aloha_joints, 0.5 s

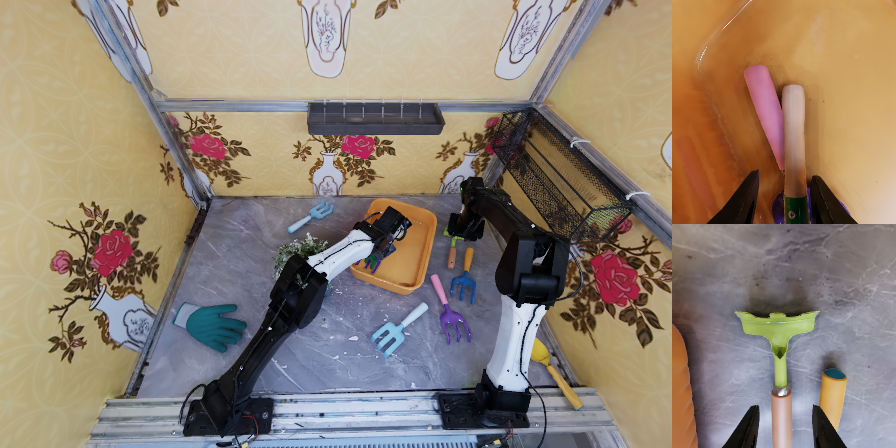R joints -6 128 108 -57 8 14, 483 -380 73, 21 -16 -96, -39 -92 7, 36. L joints -44 148 131 -39 -13 19, 470 -109 53, 53 -22 -82, -76 -56 -34, 34. Camera -60 56 796, 64 -2 -77, -2 -100 0
[-0.770, 2.580, 2.289, -0.687, -0.220, 0.324, 0.39, -0.102, 2.241, 1.893, -0.995, 0.133, 0.252, 0.41]

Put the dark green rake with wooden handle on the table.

[-0.773, 2.613, 2.283, -0.666, -0.220, 0.316, 0.06, -0.102, 2.241, 1.893, -0.995, 0.133, 0.252, 0.41]
